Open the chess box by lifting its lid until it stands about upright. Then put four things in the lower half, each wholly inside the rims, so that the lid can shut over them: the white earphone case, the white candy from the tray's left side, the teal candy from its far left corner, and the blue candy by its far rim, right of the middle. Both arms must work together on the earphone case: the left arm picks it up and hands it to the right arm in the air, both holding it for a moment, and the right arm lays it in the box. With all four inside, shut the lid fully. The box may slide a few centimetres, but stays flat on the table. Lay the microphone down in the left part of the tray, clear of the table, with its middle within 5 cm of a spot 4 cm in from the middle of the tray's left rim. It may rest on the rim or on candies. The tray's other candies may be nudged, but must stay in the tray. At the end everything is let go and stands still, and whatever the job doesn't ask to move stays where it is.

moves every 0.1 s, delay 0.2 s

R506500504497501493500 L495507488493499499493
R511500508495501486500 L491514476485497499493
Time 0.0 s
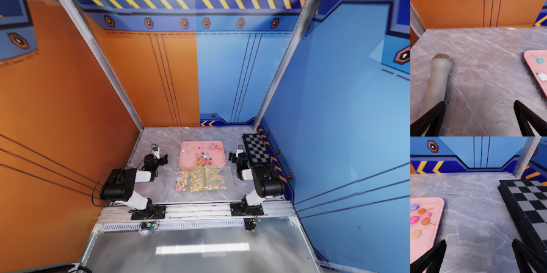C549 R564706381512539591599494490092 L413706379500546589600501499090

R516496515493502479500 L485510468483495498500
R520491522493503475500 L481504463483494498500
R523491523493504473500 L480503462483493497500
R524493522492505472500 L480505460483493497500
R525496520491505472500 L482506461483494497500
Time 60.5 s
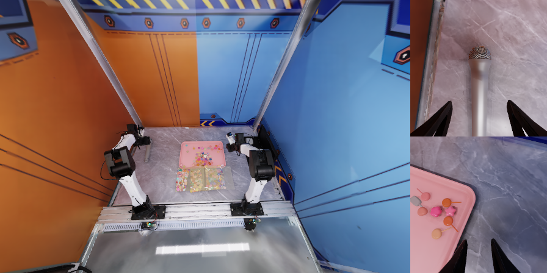C549 R546711399475576559592499540033 L376702405494588547599498515072

R460489515504501500500
R460490515503501500500
R459490514503501500500
R459490515503501500500
R459490513503501499500
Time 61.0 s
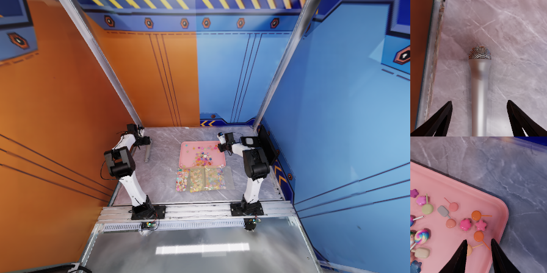C549 R527711401470576558588499547033 L376702405494588547599498515072

R459491512502501499500
R458492511502501499500
R459493510501501500500
R459495509501500499500
R459495509501500499500
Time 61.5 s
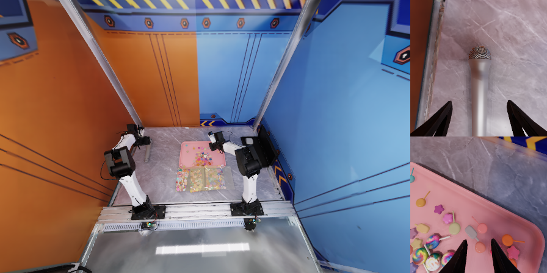C549 R508711403466575557585499553033 L376702405494588547599498515072

R459495509501500499500
R458494508500500499500
R459494507500500499500
R459495507500500499500
R459497506500500499500
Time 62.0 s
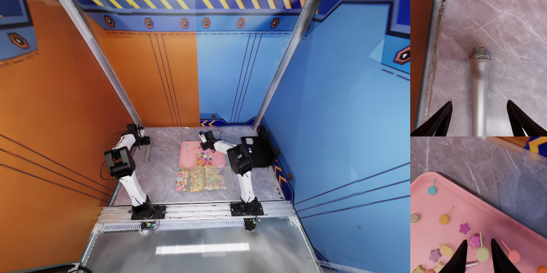C549 R492711404462575555582499558033 L376702405494588547599498515072

R459498506500500499500
R459499506500500498500
R461499505500501498500
R473498504
R479498503500502499500
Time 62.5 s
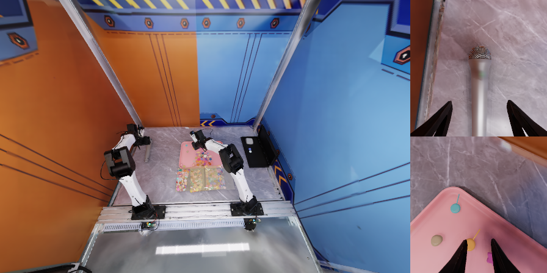C549 R472712406458574553577498563033 L376702405494588547599498515072

R483498503
R482497505500502499500
R483497505
R488496503
R489496501501502499500
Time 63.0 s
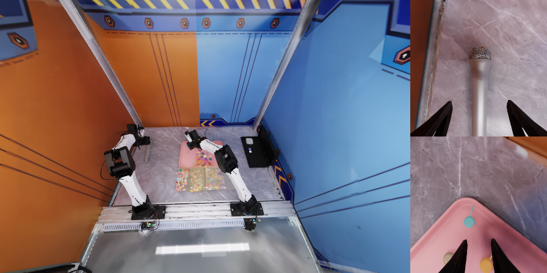C549 R466713407458575551576499565033 L376702405494588547599498515072

R491495502
R490494504502503500500
R490494505503503500500
R489494504502502500500
R489494504502502500500
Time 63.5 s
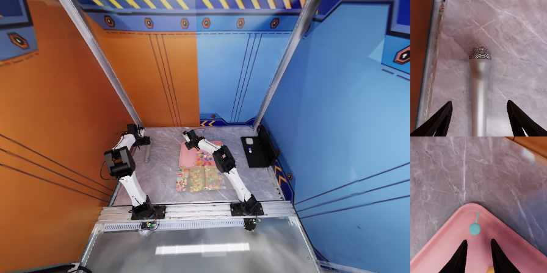C549 R462714407457575551575498566033 L376702405494588547599498515072

R492493504502503500500
R495493501502503500500
R497494501502503500500
R497494501502503500500
R497493501502503500500
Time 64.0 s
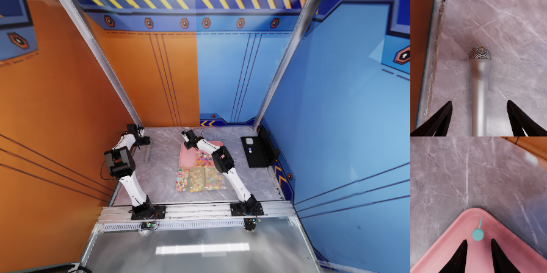C549 R460714408456574551575498566033 L376702405494588547599498515072

R498494501501503500500
R498494501501503500500
R498494502
R499494502
R500496502
hold
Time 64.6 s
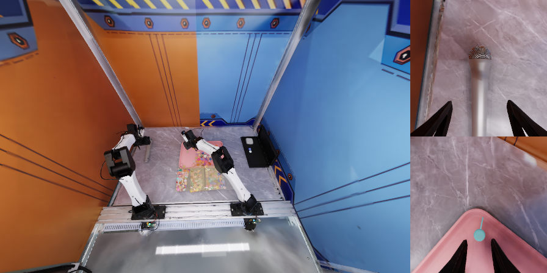C549 R459712408458573554577497564033 L376702405494588547599498515072

hold
hold
hold
hold
R498506503 L499506503503500501500
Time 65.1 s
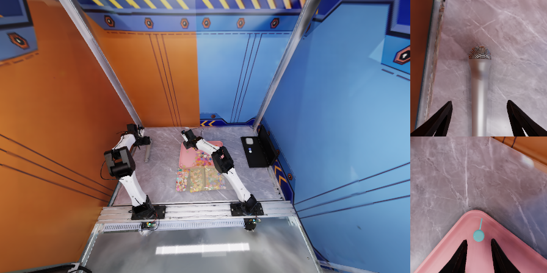C549 R460712408458573553577497564033 L376702405494588547599498515072

R495513506501500501500 L498513507505501502500
R495520506 L498523507504501502500
R496523505 L498524508504501502500
R496517504 L498520508504501501500
R496510504 L498522505
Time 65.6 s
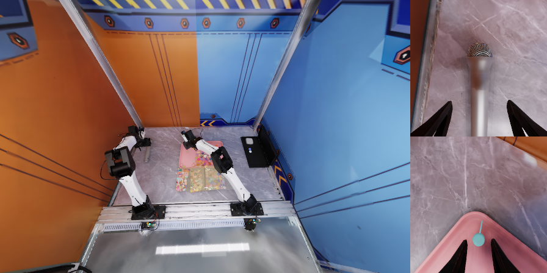C549 R459718409459574553577497564033 L375707405493587549599499515072

R496504504 L499522503501501500500
R496503504 L499521503
R497504503501500501500 L499519503500501500500
R498506502 L500515502
R499505502 L500514501499501500500
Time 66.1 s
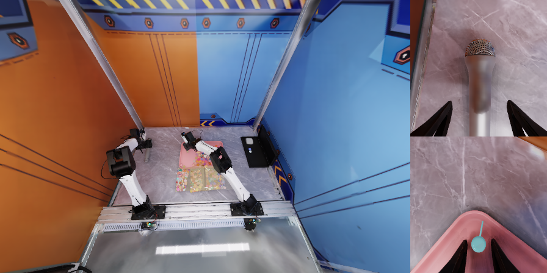C549 R458720410458574553577497564033 L375713406493586550599499515072

R499502501 L501514499
L501516498498501500500
L501518496497501499500
L501517497497501499500
L501514498
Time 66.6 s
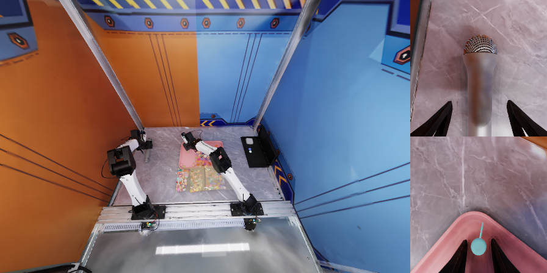C549 R458721410458574553577497564033 L376715405493587549599499515072

L500511499
L501509499
L501509499
L500508499
L500505499
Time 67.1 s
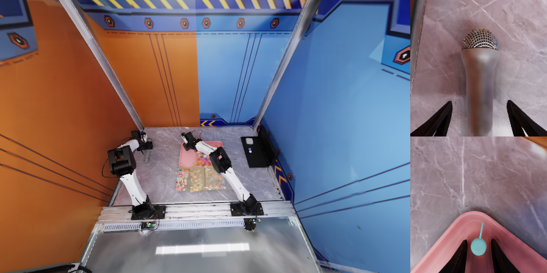C549 R458721410458574553577497564033 L376718405494588548599499514072

L500502500
hold
hold
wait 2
R500501500500499500479 L499500500500500500461
R500500500500499500479 L499499500500500500461
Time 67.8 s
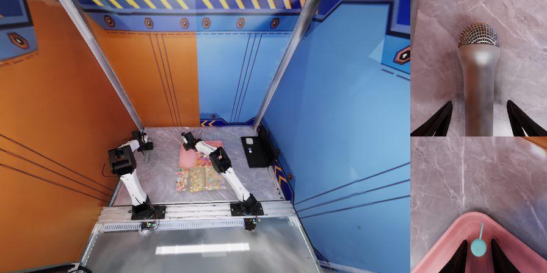C549 R458721410458573553577497564033 L376719405495588548599499514072

R500501500500500500489 L499500500500500500479
R500500499500500500495 L500500500500500500490
R500501500500500500495 L500500500500500500490
R500501500500500500495 L500499500500500500490
R500501500500500500505
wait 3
R502494498499500499500 L501494496498500500504
R503487496498500498500 L502488492496499499500
R504472496499500499500 L502475492496499499500
